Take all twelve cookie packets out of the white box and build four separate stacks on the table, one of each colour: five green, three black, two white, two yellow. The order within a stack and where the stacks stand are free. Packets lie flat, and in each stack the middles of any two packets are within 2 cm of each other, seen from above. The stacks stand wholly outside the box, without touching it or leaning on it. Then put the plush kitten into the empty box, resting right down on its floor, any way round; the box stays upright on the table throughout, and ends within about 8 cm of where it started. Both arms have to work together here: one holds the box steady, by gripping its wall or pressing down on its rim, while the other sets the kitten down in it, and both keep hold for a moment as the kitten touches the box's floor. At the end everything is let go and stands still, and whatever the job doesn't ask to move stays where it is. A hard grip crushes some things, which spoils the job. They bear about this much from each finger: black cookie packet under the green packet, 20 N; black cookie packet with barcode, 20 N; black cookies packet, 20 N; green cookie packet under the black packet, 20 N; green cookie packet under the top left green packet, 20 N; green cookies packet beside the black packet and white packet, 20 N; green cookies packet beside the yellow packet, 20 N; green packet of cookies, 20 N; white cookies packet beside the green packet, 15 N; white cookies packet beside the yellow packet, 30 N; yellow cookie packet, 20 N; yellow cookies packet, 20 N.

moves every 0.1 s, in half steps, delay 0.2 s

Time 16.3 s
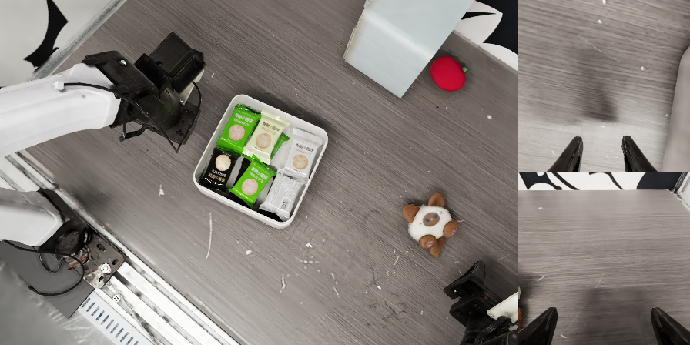C576 R603681244558549565575498434086 L468688315509598518590500457044

L506376498
L521398475500502500500
L534430450495506504500
L532462444493504508500
L536478446495502507500
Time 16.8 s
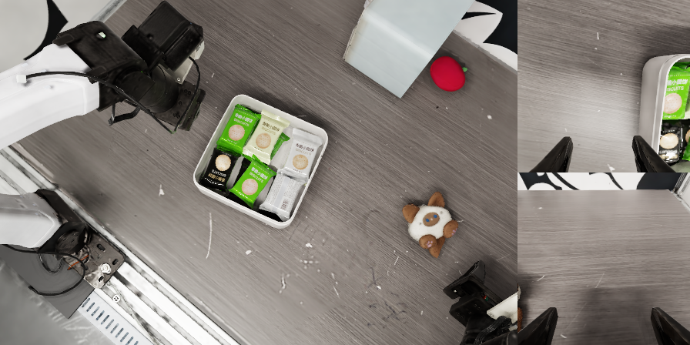C576 R603681244558549565575498434086 L473670314513597520589498454055

L544488449499500506500
L543492458
L552492456503500503500
L556490461503498500500
L552490466
